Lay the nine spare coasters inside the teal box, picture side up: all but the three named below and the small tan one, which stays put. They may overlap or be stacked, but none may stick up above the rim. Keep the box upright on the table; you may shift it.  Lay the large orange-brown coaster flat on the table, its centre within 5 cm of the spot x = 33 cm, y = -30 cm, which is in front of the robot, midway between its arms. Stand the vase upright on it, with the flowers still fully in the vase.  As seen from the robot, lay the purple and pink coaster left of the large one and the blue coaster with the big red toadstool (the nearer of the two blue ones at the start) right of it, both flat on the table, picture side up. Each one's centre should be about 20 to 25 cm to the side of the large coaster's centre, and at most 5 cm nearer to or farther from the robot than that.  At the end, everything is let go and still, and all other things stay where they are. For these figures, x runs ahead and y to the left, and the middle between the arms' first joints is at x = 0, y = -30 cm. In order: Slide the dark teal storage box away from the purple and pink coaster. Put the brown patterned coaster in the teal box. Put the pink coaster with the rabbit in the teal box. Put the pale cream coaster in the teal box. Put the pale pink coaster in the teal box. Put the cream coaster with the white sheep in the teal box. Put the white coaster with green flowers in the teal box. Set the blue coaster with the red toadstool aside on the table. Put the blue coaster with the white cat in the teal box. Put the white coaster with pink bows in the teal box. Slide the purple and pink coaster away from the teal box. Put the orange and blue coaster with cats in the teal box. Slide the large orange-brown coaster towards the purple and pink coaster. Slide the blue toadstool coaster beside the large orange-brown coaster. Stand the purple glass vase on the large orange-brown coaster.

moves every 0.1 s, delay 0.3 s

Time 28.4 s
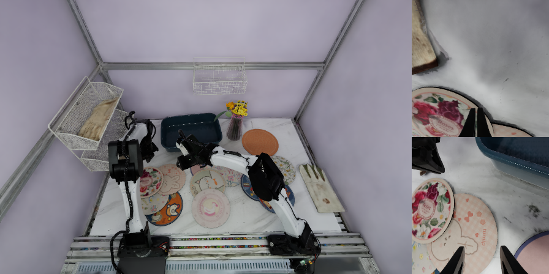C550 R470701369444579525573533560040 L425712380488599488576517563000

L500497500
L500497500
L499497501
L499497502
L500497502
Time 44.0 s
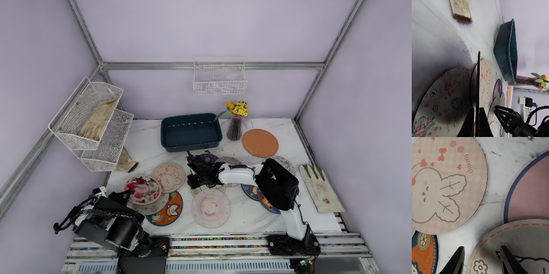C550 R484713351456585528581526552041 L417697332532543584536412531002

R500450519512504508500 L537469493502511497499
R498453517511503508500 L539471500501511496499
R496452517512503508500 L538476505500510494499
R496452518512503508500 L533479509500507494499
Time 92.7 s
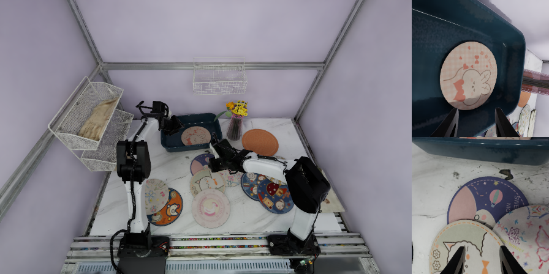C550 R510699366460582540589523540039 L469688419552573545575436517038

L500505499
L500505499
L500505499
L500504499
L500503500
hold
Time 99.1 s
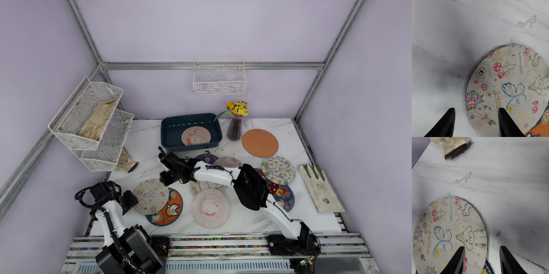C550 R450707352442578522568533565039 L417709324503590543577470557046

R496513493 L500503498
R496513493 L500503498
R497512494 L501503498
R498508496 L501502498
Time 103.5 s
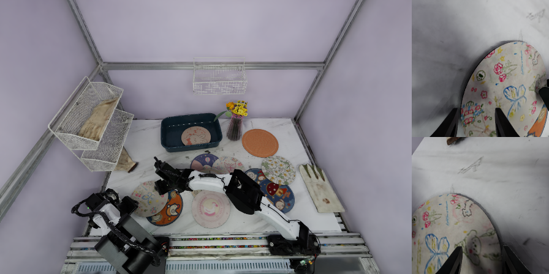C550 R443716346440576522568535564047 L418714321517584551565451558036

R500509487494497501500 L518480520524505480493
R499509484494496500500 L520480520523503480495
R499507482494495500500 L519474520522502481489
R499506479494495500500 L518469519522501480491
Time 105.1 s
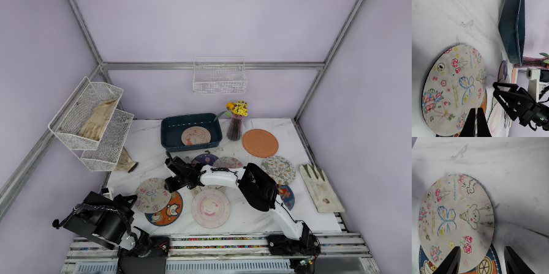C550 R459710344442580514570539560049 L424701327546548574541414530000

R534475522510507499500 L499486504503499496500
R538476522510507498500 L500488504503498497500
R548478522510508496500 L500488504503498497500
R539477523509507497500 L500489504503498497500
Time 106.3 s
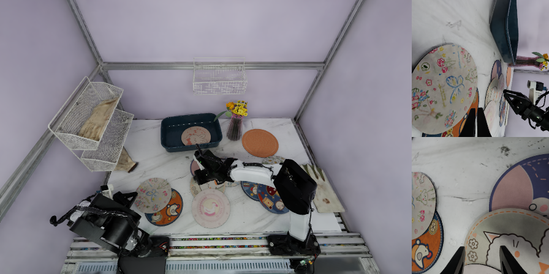C550 R492702352453583530582528551039 L428693329550546574541413527000

R513488510506503498500 L520477515499502495500
R513487510506503498500 L514480515500501496500
R513487510505503498500 L508483514500500497500
R512487511505503498500 L504486514
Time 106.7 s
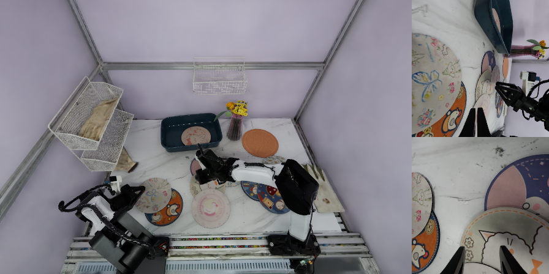C550 R494703352454583530582527551039 L438686332556546569543413523000

R510489508505502499500 L502487514501499499500
R508494506503501499500 L501488513
R505500503 L500489513502500501500
R502502501 L499490512
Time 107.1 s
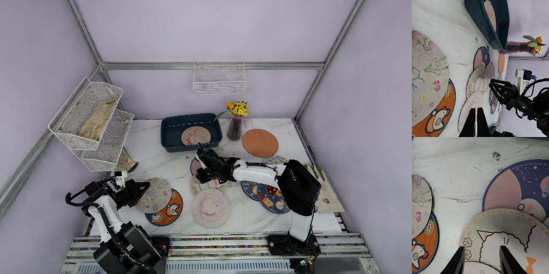C550 R495701353454583533582525551039 L442683334559545567541412524000

R500503499 L499490512502500502500
R500503499 L500491512503500503500
R500502499 L498492510503499503500
R500503499 L495493509503499504500
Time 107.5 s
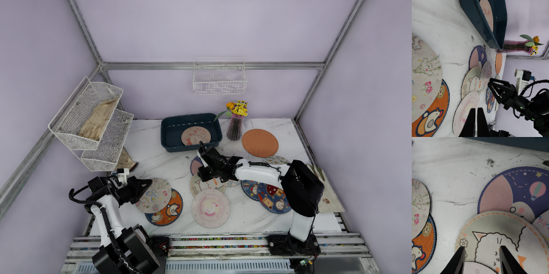C550 R496699355455582535583523550039 L444681336561544566539411524000

R500502499 L494495507502498504500
R500502499 L494496506502499504500
R499502499 L494497506502499504500
R499502499 L494497506503499504500
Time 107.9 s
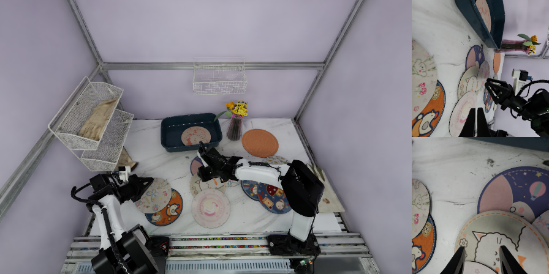C550 R497699355455582535583523551039 L445680337562544565538411523000

R499502499 L495497505502499504500
R499502499 L496498504501499503500
L498499502
hold
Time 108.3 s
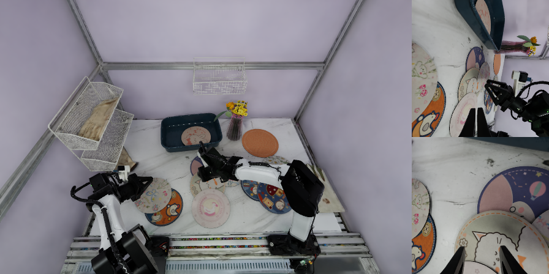C550 R497699355455582535583523551039 L444679338560544566540411523000

hold
hold
hold
hold
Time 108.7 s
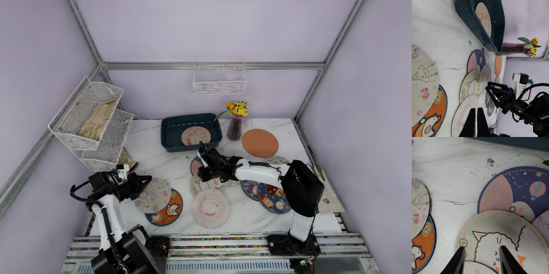C550 R497699355455582535583523551039 L443679339559545567542412522000

R494502499 L497504498499500502514
R487502498498500499500 L493508496498500505506
R474503497497499500500 L484516492495500512507
R459500495496498501500 L477523489493499517500
R451497494495497502500 L471527487491499521510
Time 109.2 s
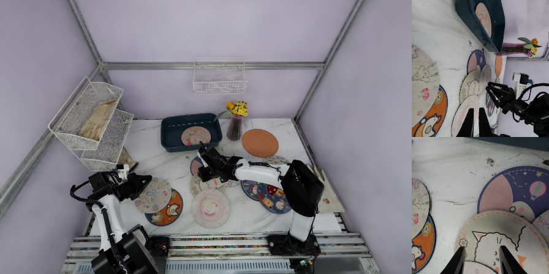C550 R497700354456583534583523550039 L443679339559546567543413522008

R451497493495498502500 L471529485490499522506
R468498495496499501500 L479522488492500516500
R470500493495499501500 L478522487492500517507
R466501493494499500500 L476524486491500519507
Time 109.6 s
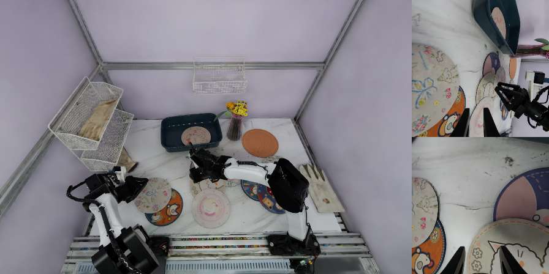C550 R485702354455584531582524552039 L437685337549557565555421528014

R469499495495500501500 L480520488492500515500
R466500492495499501500 L479523488492500516508
R466502489494498500500 L475526487491499518508
R471500494495499501500 L480523488493499514500
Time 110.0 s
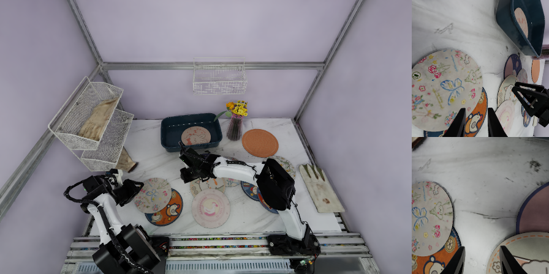C550 R474702353454585527580527553039 L430690334538569561568434533021

R471502492495499500500 L480525487492499514507
R474503490494499499500 L480525487492499514507
R472501493495499500500 L480524488493499514500
R479507492495499500500 L484525489494499511500
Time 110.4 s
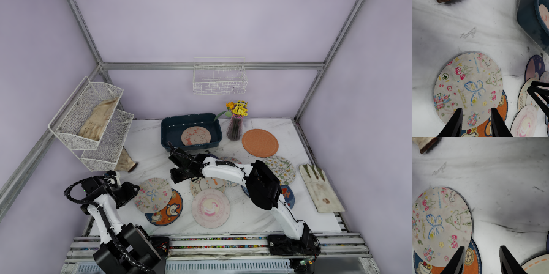C550 R464703351453586522579529554039 L424695332524579557577449538032

R488512491496499499500 L487524491495500509500
R491513493497500499500 L491523493496500507500
R491510495 L492520494497500505500
R489506497 L494518495497500504500
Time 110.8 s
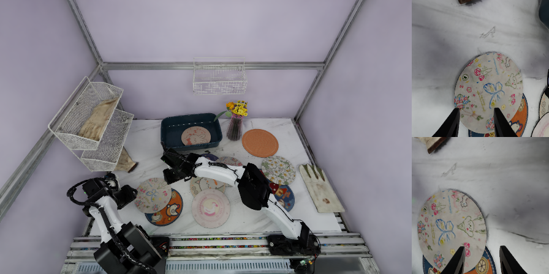C550 R457704350452586519578531554039 L420700330515583553582459540035

R491504497 L496517495498500502500
R492504498 L497517495
R493506498 L499517495
R493508498 L500516496
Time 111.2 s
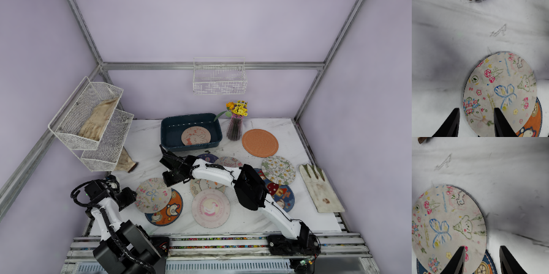C550 R456709349454587517579531554039 L417705329511585552584464541035

R494508498 L500512496
R495508498 L500510496
R496507497 L500508495
R495507497 L501509495
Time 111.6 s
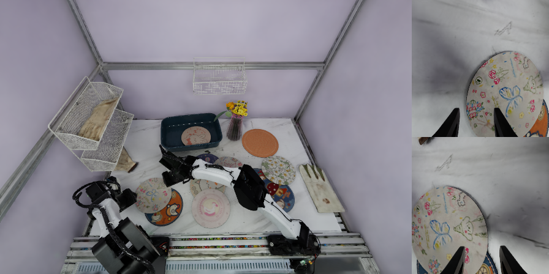C550 R455709350454587517578531554039 L417708329510585552584464541035

R495507497 L502509494
R496507497 L502509494
R497506498 L502507495
R498503498 L501504497
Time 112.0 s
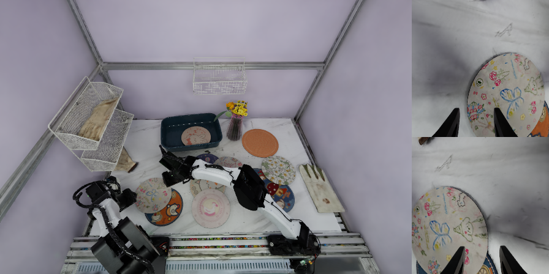C550 R455709350453587518578531554039 L417708329510585553584465541035

L500502499
hold
hold
hold
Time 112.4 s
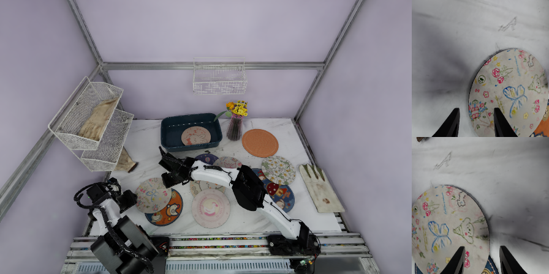C550 R454711349453587517578532553039 L417709328511585551584465541035

hold
R501504498 L502504498
R501508496 L503508497
R501512495 L504512496
R500509495 L503511497
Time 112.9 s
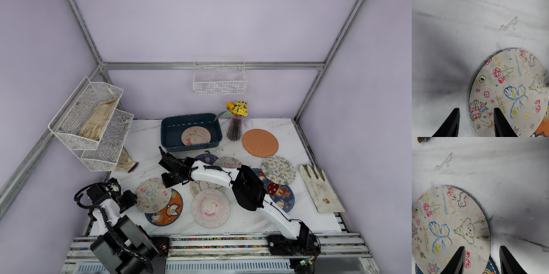C550 R454711349453587517578532553039 L417710328511586551584465541035

R498504498 L501508499
R497501500 L499507501
R498502501 L498507502
R500502500 L498505502
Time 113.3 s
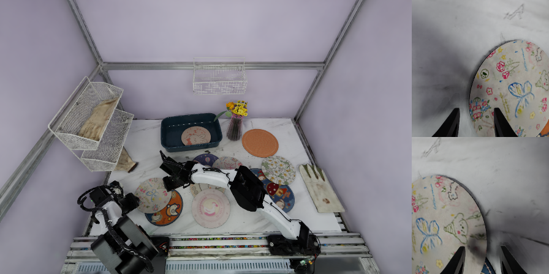C550 R455716347455588516579531553039 L419714326512586550583464542035

R502505499 L498504502
R503508498 L498505502
R504509498 L500505501
R505510498498500497500 L501505499
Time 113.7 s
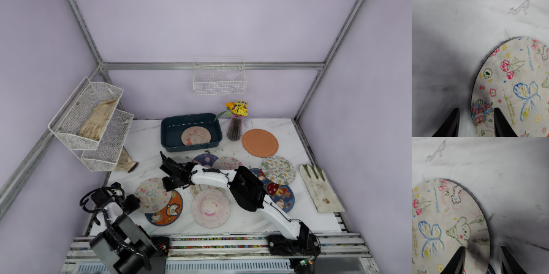C550 R453717347452586517578533554039 L419716326511586551584465542035

R506512497498500497500 L503506498
R506512497498500497500 L503506497
R506512497498500497500 L504506496
R506512497498500496500 L505506495497500499500
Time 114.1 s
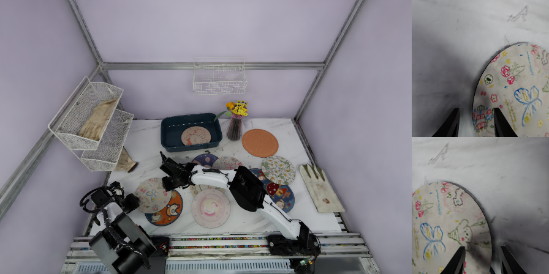C550 R453717348450585518577534554039 L418716327509585553584465541035

R507512497498500496500 L505506495497500498500
R507512497498500496500 L505506495497500498500
R507511497498500496500 L504506494497499498500
R507511497498500496500 L504506495497499498500
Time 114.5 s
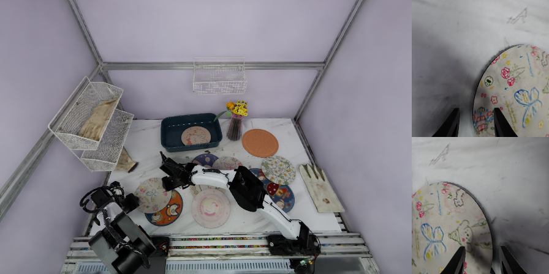C550 R453717348450585518577534554039 L418716328509584553585465540035

R507511497498500496500 L505506495497500498500
R507511497498500496500 L505506495497500498500
R506511497498500496500 L504506495497500498500
R506510497498500496500 L504506495497500498500
R506510497498500497500 L505506495497500498500
R505509498498500497500 L505506494497500498500
R505509498498500497500 L505506494497500498500
R505509498498500497500 L505506494496499498500
R505509498498500497500 L505506494496500498500
R505509498498500497500 L504506494497499498500
R505509498498500497500 L504506494497499498500
R505509497498500497500 L504506494496499498500
R505509498498500497500 L505506494496500498500
R505509498498500497500 L504506494497499498500
R505509498498500497500 L504506494497499498500
R505510498498500497500 L504506494496499498500
R505512497498500497500 L505507494496499498500
R505514498498500497500 L504508494497499498500
R505515497498500497500 L504508494497499498500
R502515496498500497500 L507508496497499498500
R499514494498500497500 L510507497496499498500
R495513492498500497500 L513507497496499498500
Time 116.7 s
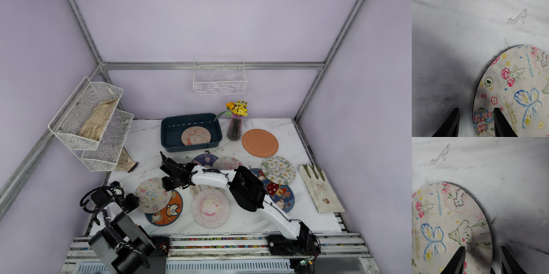C550 R453717348450585518577534554039 L417716328509584554585465540035

R492513490 L516506497495499497500
R490511487 L517505497495498496500
R489509486 L517503497496498495500
R491509486 L515501496496497494500
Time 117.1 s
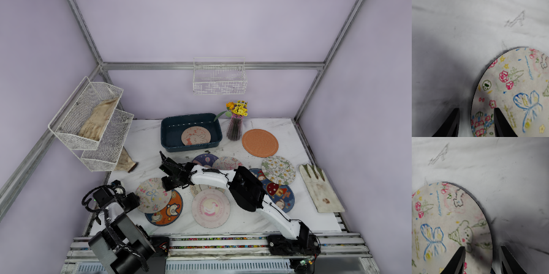C550 R452717348451585518578533553039 L418716329507584554586468539035

R493508487 L512498496497497495500
R493508487 L512495496497498494500
R493508487 L511491497498499494500
R493507487497498501500 L510488499501501489500
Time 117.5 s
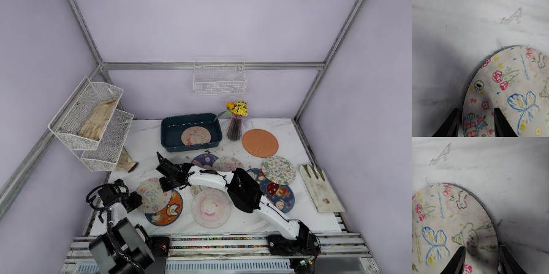C550 R451717347453586519579531553039 L420716330505585552586469541036

R492507487497498502500 L509484501504501485500
R492506486496498504506 L508481504508503479500
R491505486495498505506 L507479507511504476500
R491505486494497506508 L507477510514506475500
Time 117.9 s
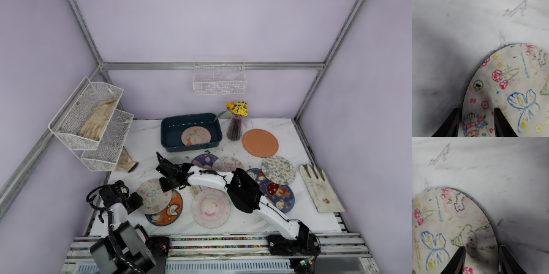C550 R451717347453586519579531552039 L421716327509587549583466545036

R492505486493497506505 L507476511516507476500
R492505486493497506500 L509477513517507477494
R493506487493497505500 L512478514518507477494
R493506486494497504500 L516479516518506478492
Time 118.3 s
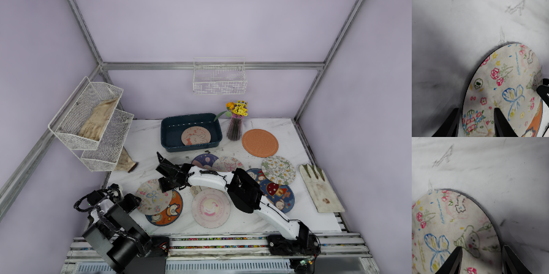C550 R450716347451585519579534552047 L421715326526581552573448545036

R493506486494497504500 L520479516518505477495
R494505487495497503500 L523473516517504476489
R495504488495497503500 L527468516517502474491
R501498491495496503500 L529459514516501473486
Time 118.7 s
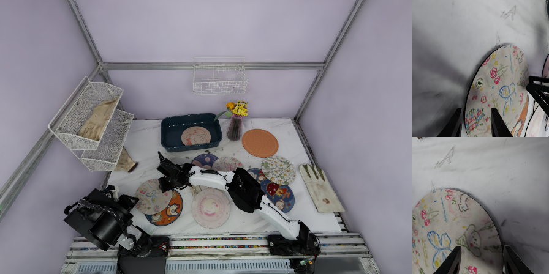C550 R450716347449584518578536551048 L419715327539573556566435538028

R507492493495496503500 L531453512516500472490
R513480494496496503500 L532451510514499471486
R517469495497496502500 L529453508511499473491
R513464494497496503500 L524459506508498477500
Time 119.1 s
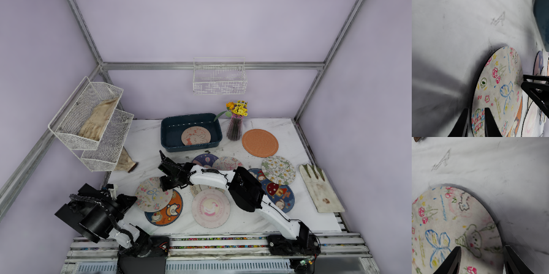C550 R452716349450584518579537549049 L419712330547564561562427529009

R522462499500498502500 L513466506506499485500
R531459505503501501500 L506469507506499491500
R539456511506503501500 L502470507505499494500
R525456515508503504500 L501474507505499496500
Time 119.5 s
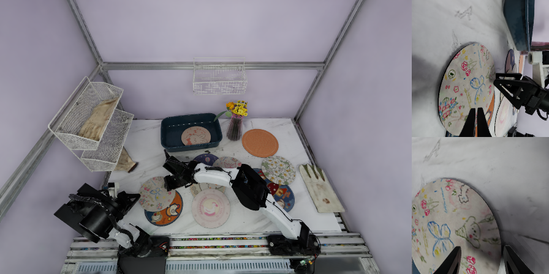C550 R458716346451586512579537549049 L426704330558550564546415525000

R522453519510503505495 L501476506505499497500
R522450521512503506495 L501478506505499497500
R529448522514504506500 L501478506504499497500
R520447523514504507500 L500480506505499498500
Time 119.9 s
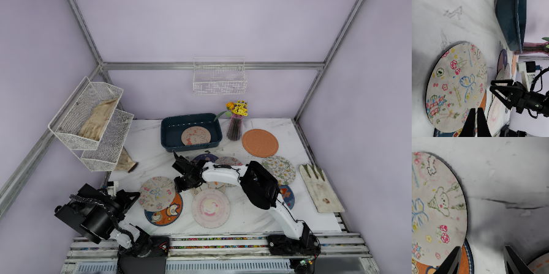C550 R471717344459591510583533546047 L427701331559548565544414524000

R518445526515504508500 L499481506505499498500
R518444528516504508500 L499483506504499498500
R526443527516504508500 L499484506504499498500
R516443528516504509500 L499484507504499498500
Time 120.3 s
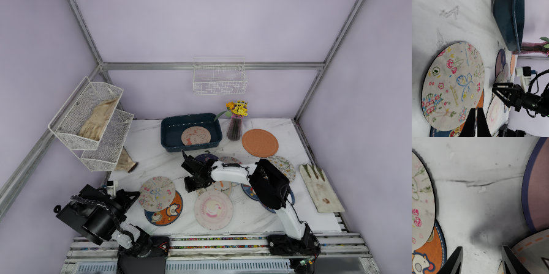C550 R484716345465593512586527543044 L427700330559548565543413524000

R516443528517504509494 L502482507504500498500
R517443527517503509494 L505482507504500498500
R517446525517503509500 L507486505503500498500
R505446525516502510500 L517482506501501497500
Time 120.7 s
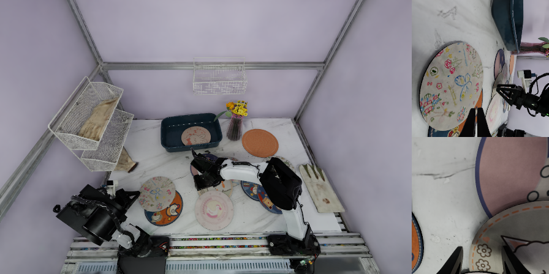C550 R496714347470594516589522539042 L427698331560547565543413523000

R494448525516501511500 L527477509500503497500
R489452522515500511500 L533473510500504497500
R488453521514499511500 L533476515499502495500
R486452521514499512500 L528481518497500494500
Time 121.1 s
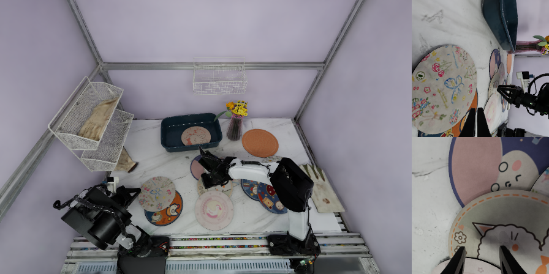C550 R504712348473594519591518537039 L430694333561546565546413519000

R484451520514499512500 L522486520497499494500
R484451520514500512500 L515488520497497494500
R484451520514500512500 L508492517498497495500
R484454519513500512500 L506494515499497496500
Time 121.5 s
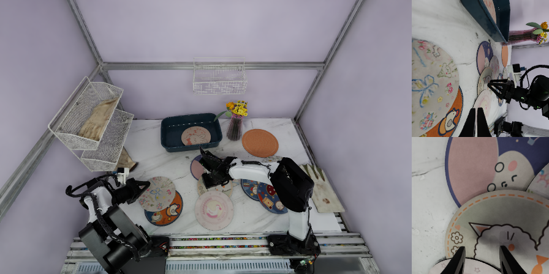C550 R505712348474595520591517538039 L442686336566546560548413514000

R486462516510500510500 L504495514499497498500
R490474511507500507500 L504495513
R494486507503500504500 L503496512501498500500
R498495503 L501498511
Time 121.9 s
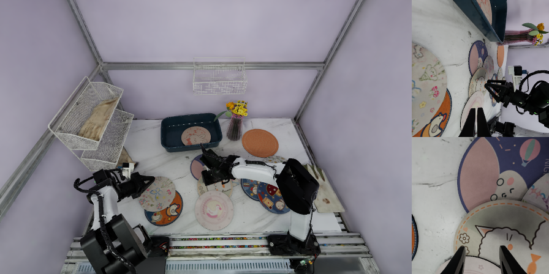C550 R502704351467590528589520540039 L446682341568545558544412517000

L501499511
L501499511501499502500
L500499509
R500501498 L498500508501498502500
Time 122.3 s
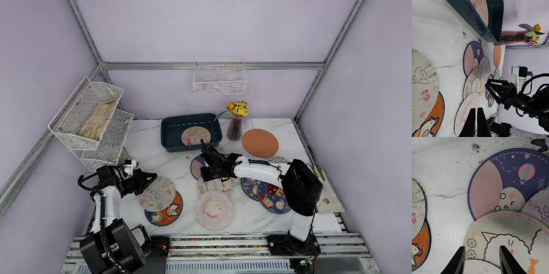C550 R501700353464588531589522541039 L448681343569543558542411517000

R500502498 L496501507501498503500
R500502498 L496501506501498503500
R500502498 L496501505502498503500
R500501498 L496501505502499503500
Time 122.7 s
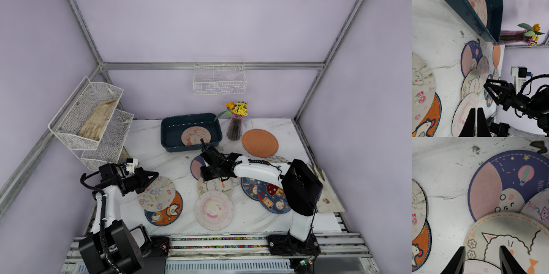C550 R501700354464588531589522541039 L450680344569543558542411517000

L497501504502499503500
L498501502
hold
hold
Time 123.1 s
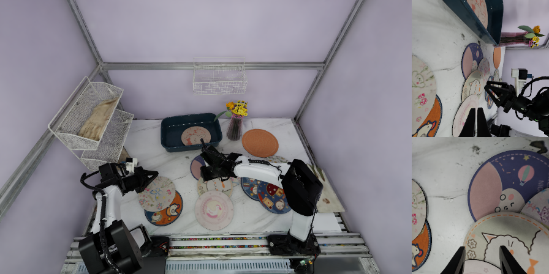C550 R501700353464588531589522541039 L449680345568544559543411517000

hold
hold
hold
hold
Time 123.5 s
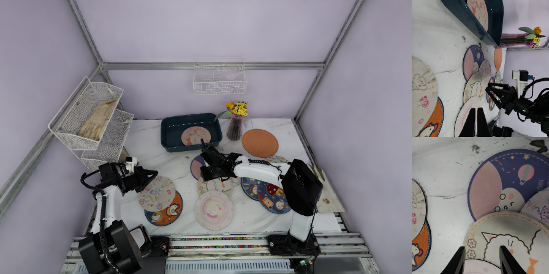C550 R501700353465588531589522541039 L448681346567545559544412516000

R493501499 L498503491499500502514
R487502499500499501500 L495506482498499505506
R478504498499499502500 L489512470496499510506
R470510494497498501500 L484517462495499513500
R471515493496498500500 L486519463494500513500
R468517491495499500500 L485522466493501516508
R467517491495499500500 L483525469492502519508
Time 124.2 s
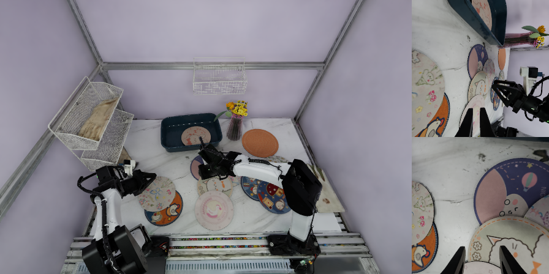C550 R495697354461587532587524542039 L445682340561550561551416518007

R461516491495499500500 L477528475491501521511
R459518490495498500500 L474529479490500522507
R459519489495498500500 L472529486490500523511
R461520488494498500500 L469529491491499525507
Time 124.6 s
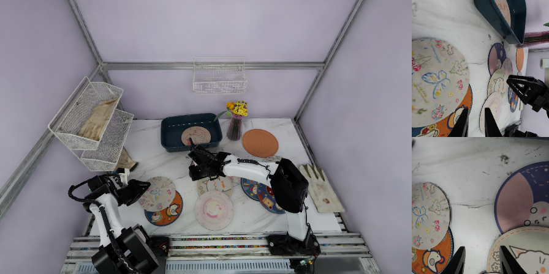C550 R483698353458586529585527545039 L438688332549563560564427524018

R463520489494499499500 L466527497492499525510
R467520490494499499500 L466524501493498523507
R476521491495500498500 L471519503495499519500
R486526491495500497500 L478519504496499514500
